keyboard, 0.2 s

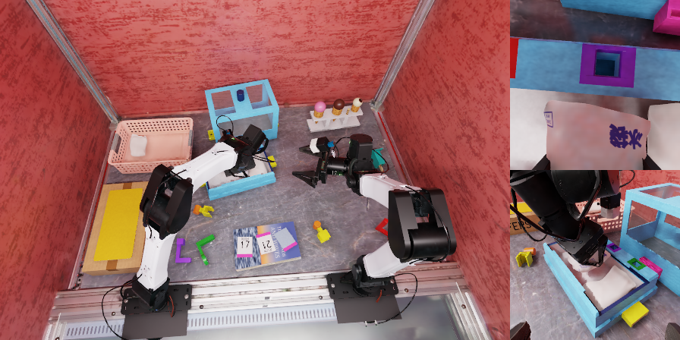R 127 721 475, -93 22 30, 31 -1 95, 88. L -86 821 528, -16 89 42, 93 -1 37, 51. Camera 887, -2 85 53, 100 2 0

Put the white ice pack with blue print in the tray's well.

L> f6 x5
